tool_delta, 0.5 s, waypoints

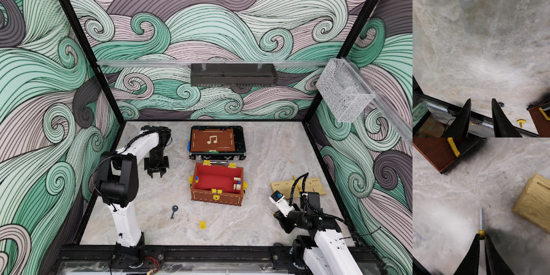R 294 841 292, -34 84 43, 79 0 62, 10. L -228 784 450, -16 97 -16, 95 20 23, 34. Camera 871, 0 76 65, 100 0 0

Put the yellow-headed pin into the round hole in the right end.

R504501496500501499490 L500500499500501499501
